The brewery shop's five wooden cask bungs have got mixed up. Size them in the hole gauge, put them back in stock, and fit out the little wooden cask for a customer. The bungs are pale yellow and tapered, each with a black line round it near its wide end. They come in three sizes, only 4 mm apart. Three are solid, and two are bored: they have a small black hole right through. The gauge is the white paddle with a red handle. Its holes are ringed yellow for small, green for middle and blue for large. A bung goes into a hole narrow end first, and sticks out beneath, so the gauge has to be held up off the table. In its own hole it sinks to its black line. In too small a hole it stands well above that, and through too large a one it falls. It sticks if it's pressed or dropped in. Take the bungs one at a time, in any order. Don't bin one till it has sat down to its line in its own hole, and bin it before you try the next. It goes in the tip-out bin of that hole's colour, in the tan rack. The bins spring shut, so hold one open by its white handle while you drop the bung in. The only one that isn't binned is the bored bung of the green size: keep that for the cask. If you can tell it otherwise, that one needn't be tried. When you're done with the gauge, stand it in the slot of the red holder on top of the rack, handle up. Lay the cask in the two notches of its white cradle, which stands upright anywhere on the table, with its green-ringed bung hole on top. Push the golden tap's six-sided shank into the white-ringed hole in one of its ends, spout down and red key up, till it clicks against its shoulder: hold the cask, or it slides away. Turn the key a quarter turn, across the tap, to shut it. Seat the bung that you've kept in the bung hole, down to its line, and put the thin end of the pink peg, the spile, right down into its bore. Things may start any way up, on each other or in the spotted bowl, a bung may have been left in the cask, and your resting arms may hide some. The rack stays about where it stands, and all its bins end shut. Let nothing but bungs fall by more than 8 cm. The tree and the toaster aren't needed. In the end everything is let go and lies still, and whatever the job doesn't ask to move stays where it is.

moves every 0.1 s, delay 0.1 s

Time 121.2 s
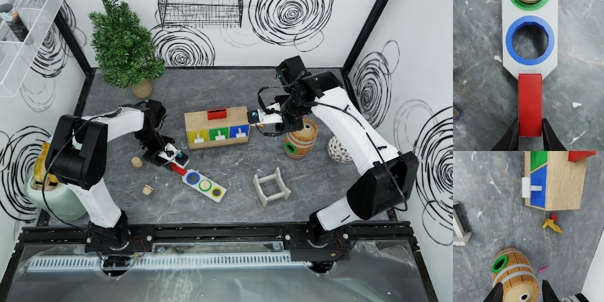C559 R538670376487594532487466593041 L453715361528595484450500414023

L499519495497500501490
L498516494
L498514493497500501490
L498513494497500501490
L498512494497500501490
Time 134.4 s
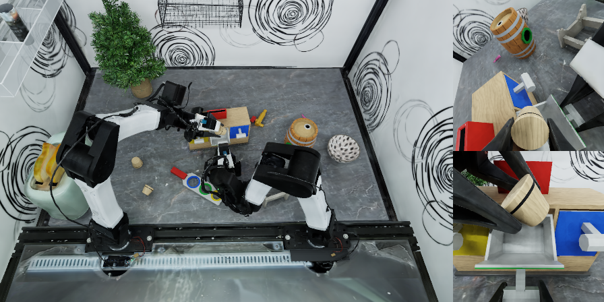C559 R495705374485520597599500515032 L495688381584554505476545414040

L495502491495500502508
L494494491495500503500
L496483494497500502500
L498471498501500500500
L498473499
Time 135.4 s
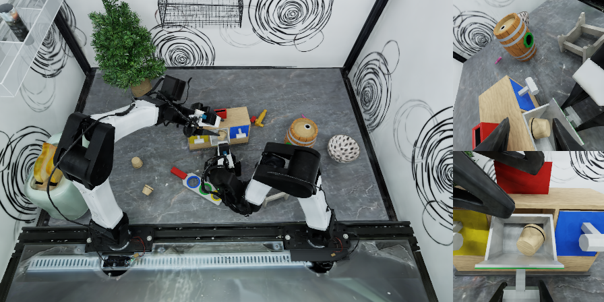C559 R495705374485520597599500515032 L495683380584555503476542413045

L497493497
L498494498
L499498499
hold
hold
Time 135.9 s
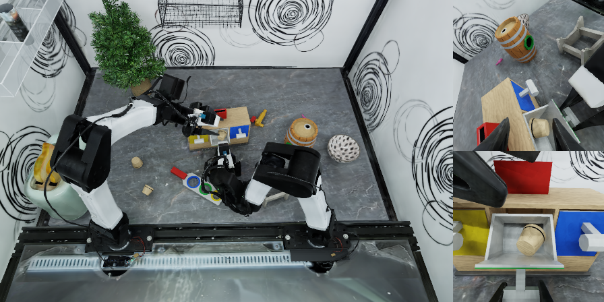C559 R495705374485520597599500515032 L495681380584554504476543413045

hold
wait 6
R500500501500500500518 L479512501500494515506
R500500501500500500518 L458523502500488530505
R500500501500500501511 L430523499504485545500
R501501503 L409516499508485555500
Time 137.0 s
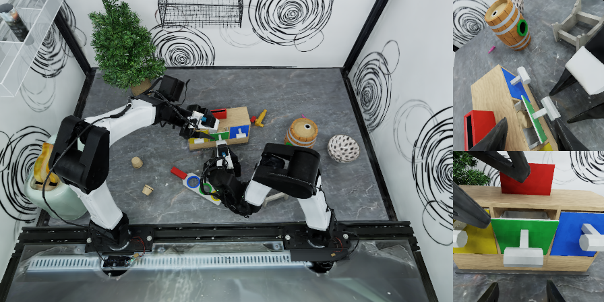C559 R495705374485520597599497516050 L487686379570571509474538411049

R501502503 L395508493509488559500
R502503503499501502500 L388506486506491561500
R505501495498502500500 L392500485506493558500
R508499489497503498500 L397493487506495555500
R512492477497504497500 L409501490506497549500
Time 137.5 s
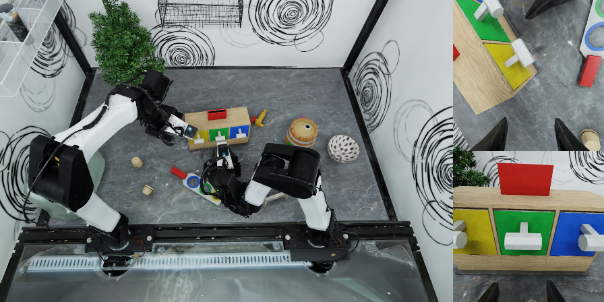C559 R496704372487520597599498514050 L449685376504596527460527412049

R514486466497503496500 L419512493505499544500
R512484459496500495500 L430541488501499539500
R512485459495497493500 L438564484498500534500
R517496480488494493500 L450562479496500527500
R522507500480491494500 L459550479496501521500
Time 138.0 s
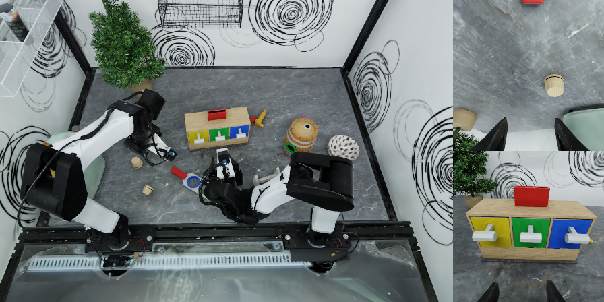C559 R495693359480523595598500520050 L427702368467591524452506413049

R533517520473489495500 L475526492499500513500
R538523526468486497500 L485512500501500508500
R542522518468484501500 L492503504501499505500
R540520508469482504500 L493503501500499504500
R540513497474482508500 L493504498499499504500
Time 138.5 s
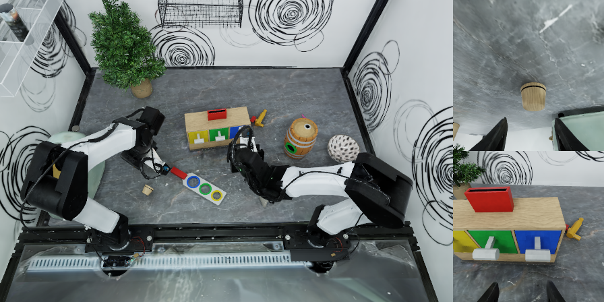C559 R514691373475547585597512522050 L423707366459588525451502413049

R540507493478484511500 L493504497498499504500
R534504489485488510500 L494504496498499503500
R526502488490491509500 L495504496498499502500
R509508486492491505500 L497502497
R499512486493492502500 L498501498
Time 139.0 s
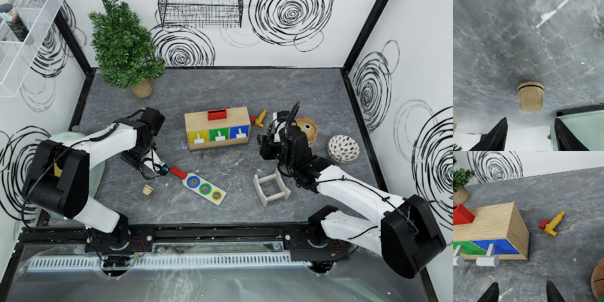C559 R532686376465552578593528523050 L421708366457587524451500413049

R494513489494493500500
R496512491495495500500
R497510493496496500500
R497509493496496500500
R498507494497497500500
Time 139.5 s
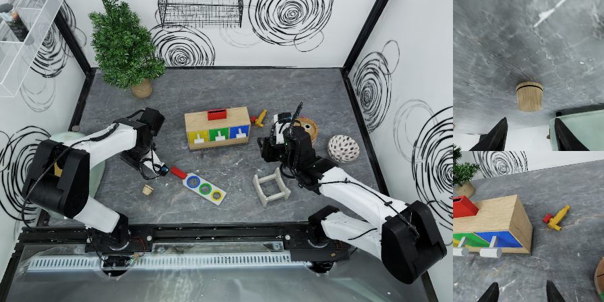C559 R531689374461555574592530527050 L421708366456587524451500413049

R498504497
R499502499
hold
hold
hold
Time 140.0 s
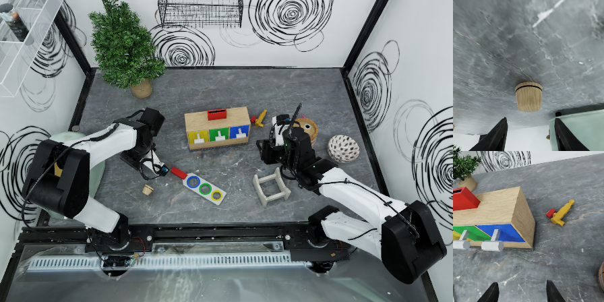C559 R530690373459556572591531528050 L421709366456587524451499413049

R490502492493492505505 L498507505502501500500
R479505483486484510505 L497513511504501499500
R472499477479478517500 L495517511503501500500
R466487474475474523500 L496516512503501500500
R468470476475474529500 L498512510
R470462475475474532500 L498509508502501500500
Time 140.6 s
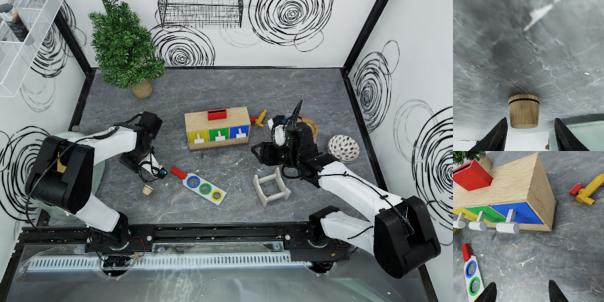C559 R523690367433560545574557535054 L418715366456587523452498412049

R477454474476476535500 L499504508
R482447473476477537500 L501501508
R490437479479479539500 L502499507
R497430486481481540500 L502499506503501499500
R504435496485486536500 L502499506
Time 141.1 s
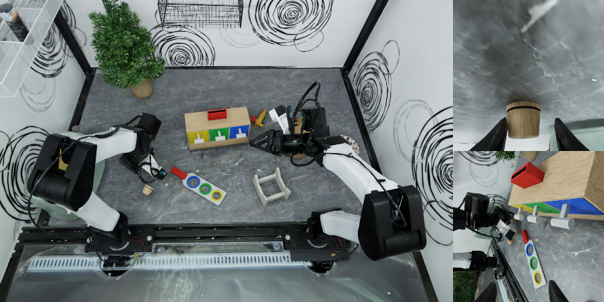C559 R521672364407532517536589528054 L418716366455587523451498413049

R508443503487490531500 L502499506
R500460506492492521500 L502499505502500499474
R491471509498493514500 L501499503502500500474
R483483507501495508500 L501499502501500500486
R478491505502497505500 L500499501501500500491
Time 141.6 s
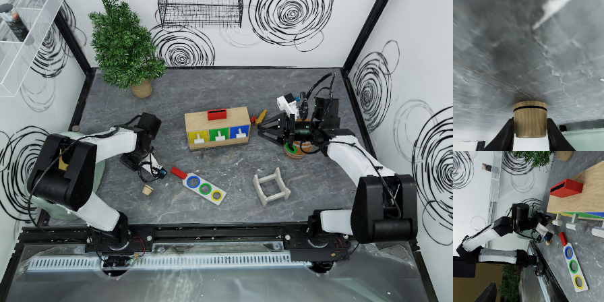C559 R521663367401513511515596522054 L418716368456586525451500413033

R477498500500498504500 L500499499500500500491
R478500499499500504500 L499500498499500501491
R482501498499500504500 L498494495497499501490
R486501497499501503500 L498488492496499501490
R492497501 L503473494497498499490
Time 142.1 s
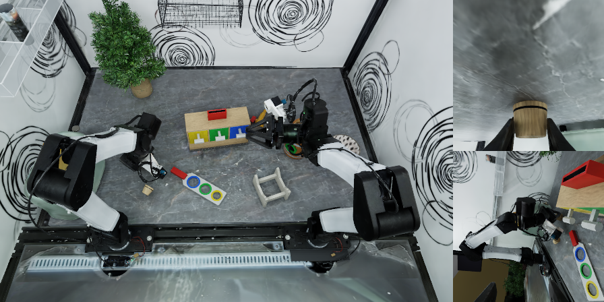C559 R513665364401509506510598519054 L418716366455587523451498413033

R496495502 L508459499499497496490
R498495504 L521439508505494489490
R498497503 L532429512507492484490
R498498502 L543419515512491477490
R498498502 L550414517516492473490
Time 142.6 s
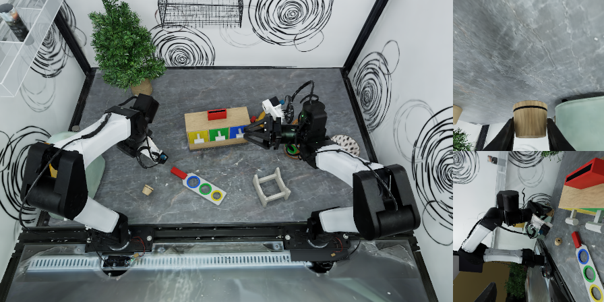C559 R512664364401508507509598520054 L426689376466588532458516411033

L560425513518491465490
L568436511519491458490
L588459512518492447490
L604471517519494438490
L615474513516498432490
